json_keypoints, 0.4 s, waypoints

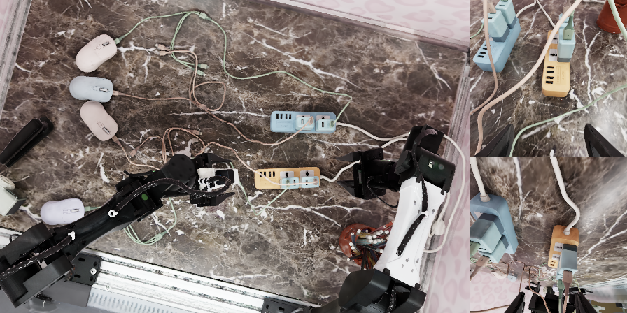R 376 -292 130, -6 56 -83, -93 -34 -16, 51. L 299 -46 80, 27 -77 -58, -94 -35 2, 73. Camera 305 -52 1169, 4 0 -100, 24 -97 1
{"right": {"points": [383.1, -359.0, 229.1, 409.0, -280.0, 135.7, 343.6, -303.6, 124.1]}, "left": {"points": [266.2, 46.0, 149.8, 255.3, -62.2, 81.1, 342.1, -29.9, 78.9]}}

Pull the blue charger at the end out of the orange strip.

{"right": {"points": [379.3, -362.3, 202.4, 395.7, -277.8, 111.8, 328.6, -297.0, 108.6]}, "left": {"points": [279.9, 21.9, 142.2, 264.6, -87.8, 77.2, 352.5, -61.4, 76.8]}}
